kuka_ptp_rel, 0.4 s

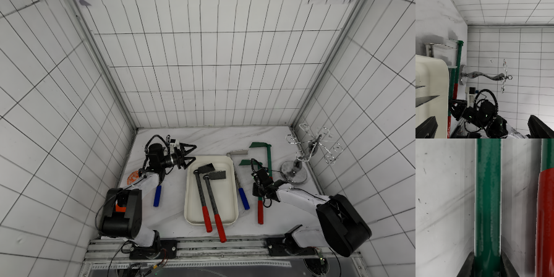R joints 27 80 33 -23 15 35, 258 -222 17, 41 -8 -91, -19 -98 0, 22. L joints -5 90 45 31 60 -77, 371 125 214, 40 -91 -12, 4 -11 99, 91. Camera -106 59 896, 64 -1 -77, -2 -100 -1

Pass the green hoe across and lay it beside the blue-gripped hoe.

R: PTP_REL {A1 0.40, A2 -0.84, A3 1.11, A4 -2.09, A5 0.49, A6 0.12}
R: GRIP(42.1)
L: PTP_REL {A1 0.00, A2 0.00, A3 0.02, A4 0.06, A5 0.00, A6 0.00}
L: GRIP(91.8)
